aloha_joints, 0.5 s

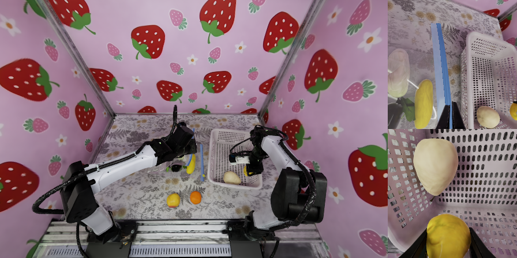R joints -7 91 67 -73 -2 -88, 243 -333 112, -11 3 -99, 98 -17 -12, 50. L joints -49 101 82 -26 -11 -47, 339 -51 193, 58 -41 -70, -12 -90 43, 3. Camera -51 -55 796, 64 0 -77, -1 -100 0
[-0.863, 1.761, 1.423, -0.446, -0.198, -0.829, 0.03, -0.122, 1.591, 1.175, -1.281, -0.036, -1.528, 0.54]

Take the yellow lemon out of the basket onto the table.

[-0.985, 2.010, 1.607, -0.582, -0.471, -0.761, 0.00, -0.121, 1.555, 1.343, -1.511, -0.033, -1.526, 0.48]
